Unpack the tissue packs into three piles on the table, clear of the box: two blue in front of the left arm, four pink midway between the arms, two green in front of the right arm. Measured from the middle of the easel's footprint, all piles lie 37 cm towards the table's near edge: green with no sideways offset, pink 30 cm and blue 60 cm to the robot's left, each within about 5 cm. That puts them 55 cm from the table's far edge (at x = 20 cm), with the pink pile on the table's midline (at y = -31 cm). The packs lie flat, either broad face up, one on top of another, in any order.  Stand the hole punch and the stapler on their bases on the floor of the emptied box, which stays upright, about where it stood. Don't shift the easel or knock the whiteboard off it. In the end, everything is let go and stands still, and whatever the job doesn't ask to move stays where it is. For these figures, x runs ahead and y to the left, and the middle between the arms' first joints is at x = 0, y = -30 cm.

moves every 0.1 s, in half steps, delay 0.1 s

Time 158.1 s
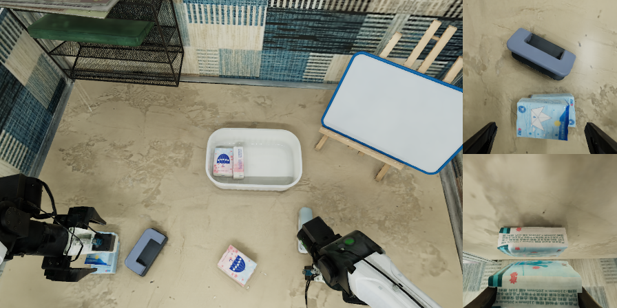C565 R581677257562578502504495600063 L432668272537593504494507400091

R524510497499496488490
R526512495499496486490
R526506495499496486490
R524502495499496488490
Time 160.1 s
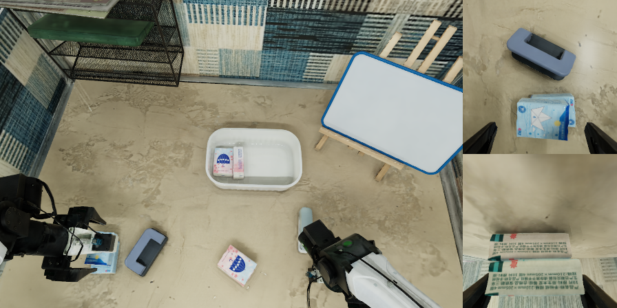C565 R584679257566575503502495600091 L432668272537593504494507400091

hold
R498488500
R498476502
R496458504500502504500
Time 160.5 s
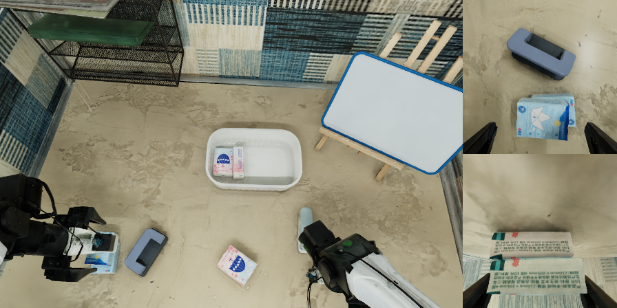C565 R584678256567574502501496600091 L432668272537593504494507400091

R493442509503502506500
R473442527502500520500
R458450539497500532500
R443464550494498541500
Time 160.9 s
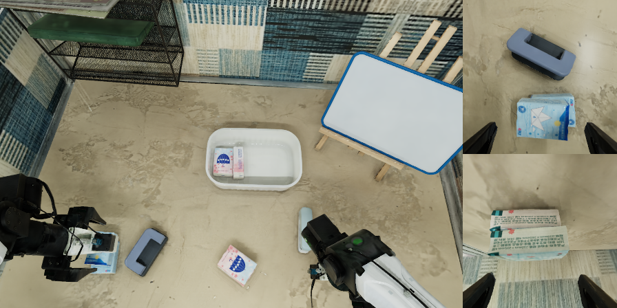C565 R581669260562578504502493600091 L432668272537593504494507400091

R435476553493496547500
R429486554491494549500
R427494554489494549500
R424498558489494551500
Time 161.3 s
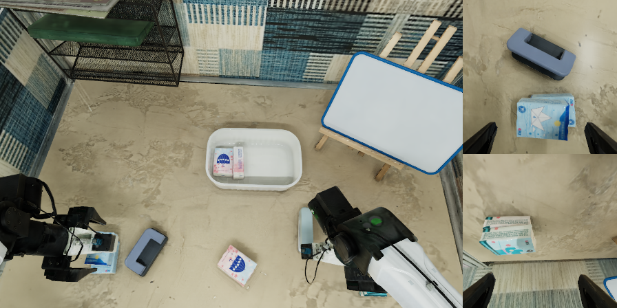C565 R573664269544590505503493600091 L432668272537593504494507400091

R420498561492494553500
R418498563494494553500
R416498565494494555500
R415498567496494555500
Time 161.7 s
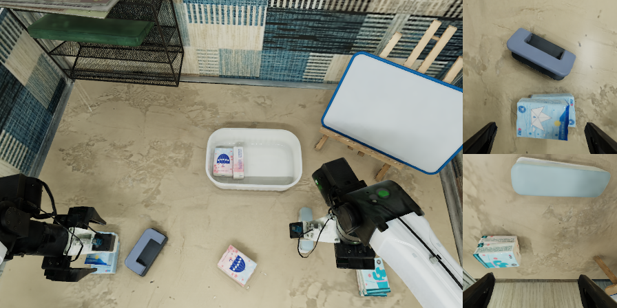C565 R564662279523597503502496600091 L432668272537593504494507400091

R413500568496494557500
R411500568496494557500
R409500570498494557500
R409498574500494558500
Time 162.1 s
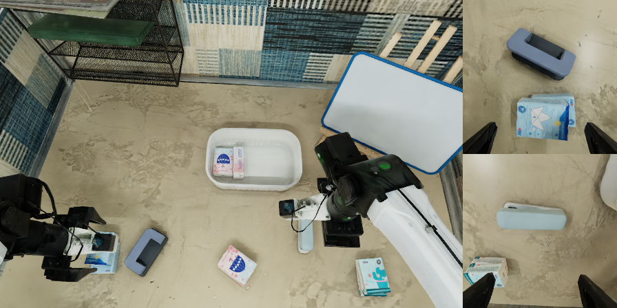C565 R554662288500600501501499600091 L432668272537593504494507400091

R407498574500496558500
R408498578502496560500
R406498582504496560500
R406498582505496562500
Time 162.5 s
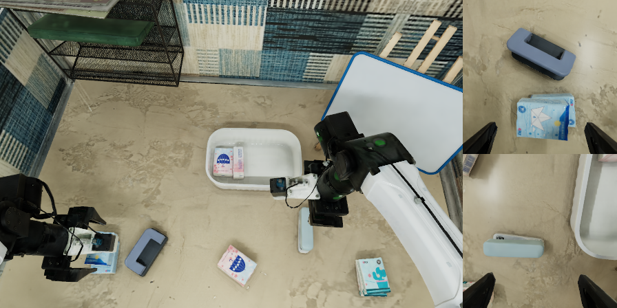C565 R544662297478597499501501600091 L432668272537593504494507400091

R406496584505496562500
R406496584505496562500
R406496584506496562500
R408496582506496554500
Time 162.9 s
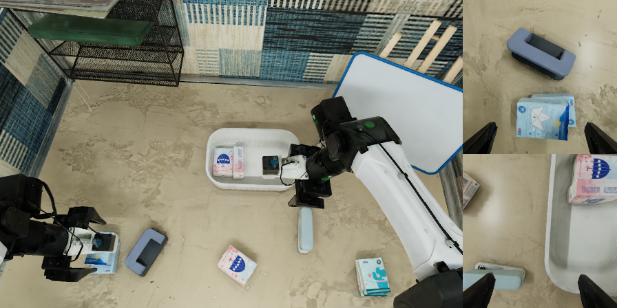C565 R535663306458591498500502600091 L432668272537593504494507400091

R410498580507496546500
R416500579506498536500
R423506570505500526500
R435504549502500520500
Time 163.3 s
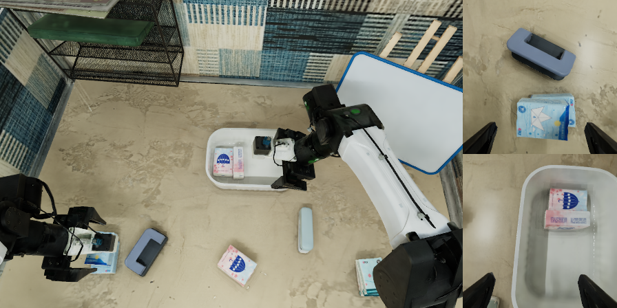C565 R525664319444583501499499600091 L432668272537593504494507400091

R438508537500498516500
R445508530497498514500
R449510533497500514500
R456514523495500513500
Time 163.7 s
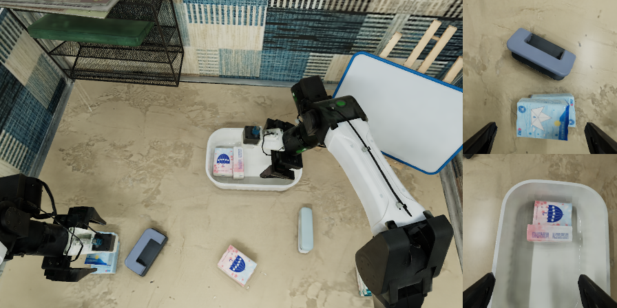C565 R520665324443582502499497600091 L432668272537593504494507400091

R459514516495500513500
R459512514497498512500
R459512516497498512500
R459514516497498512500
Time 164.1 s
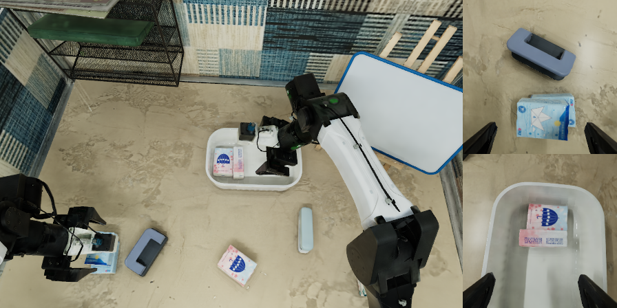C565 R518666326443582501499498600091 L432668272537593504494507400091

R459516516497498512500
R461516514497500510500
R463512512497500510500
R467508508497500512500
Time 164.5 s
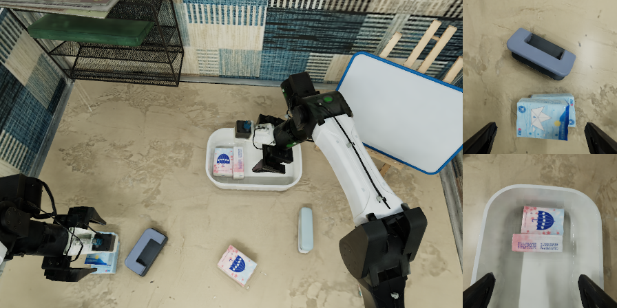C565 R516668328442582501499498600091 L432668272537593504494507400091

R471508507499498510500
R475508507499498510500
R475508507499498510500
R473508507499498512500
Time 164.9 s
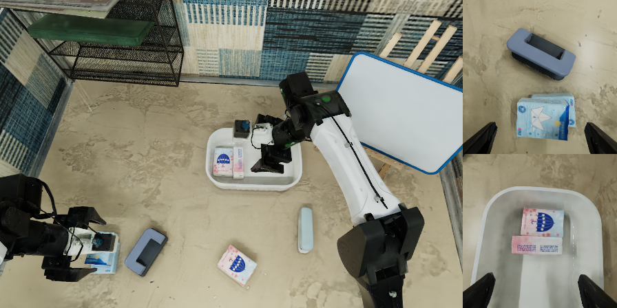C565 R516668328442582501499499600091 L432668272537593504494507400091

R476508505499498510500
R482504504499500508500
R488498505
R495494507
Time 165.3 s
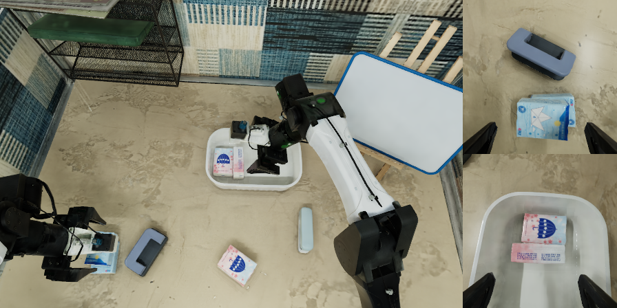C565 R513669327439580498499501600091 L432668272537593504494507400091

R498496504
hold
hold
hold
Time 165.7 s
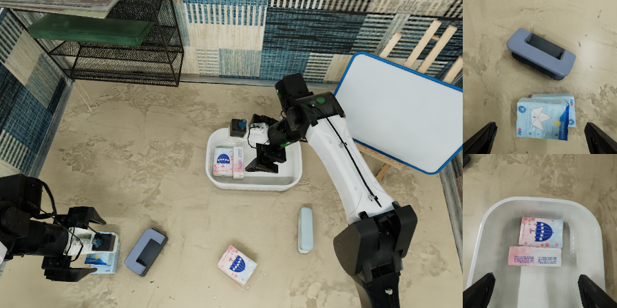C565 R512668328438579500499500600091 L432668272537593504494507400091

R504502498
R504502498
R504502498
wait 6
R504502498
R503506494
R496522496
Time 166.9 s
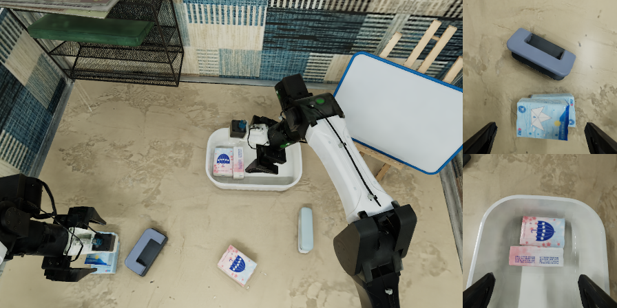C565 R513672327439579497499504600091 L432668272537593504494507400091

R486518503508500501500
R481496514514500503500
R478486516517500504500
R476480519517500504500
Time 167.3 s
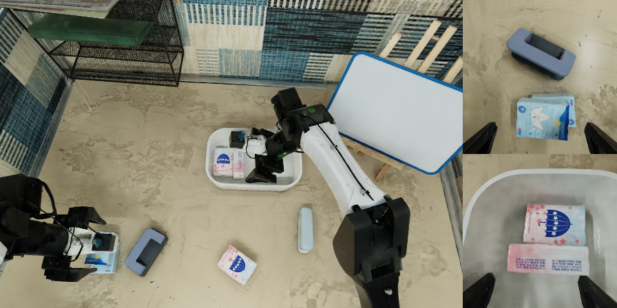C565 R512680325440580494499506600091 L432668272537593504494507400091

R479486514514502503500
R483484514512502503500
R485484514512502501500
R488478515512502501500
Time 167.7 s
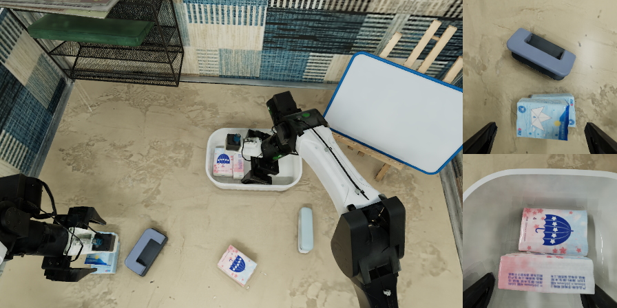C565 R510683325439579495499505600091 L432668272537593504494507400091

R487482513512500501500
R487488509510500501500
R489490509508500501500
R491488509508500501500
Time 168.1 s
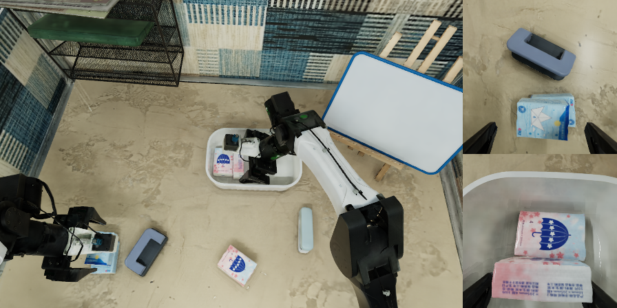C565 R509684326439579496499504600091 L432668272537593504494507400091

R491482511508502501500
R493484509508502499500
R493484507506500499500
R495482507508500499500
